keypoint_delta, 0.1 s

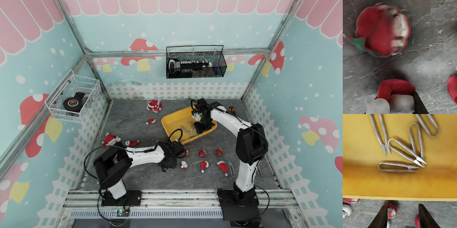R 182 769 479, -6 99 9, 89 1 45, 39. L -20 856 299, 4 99 15, 100 -3 -8, 34. Camera 884, 0 78 63, 100 0 0

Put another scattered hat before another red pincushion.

R470499529495499485497502500 L496512498486503496495499495
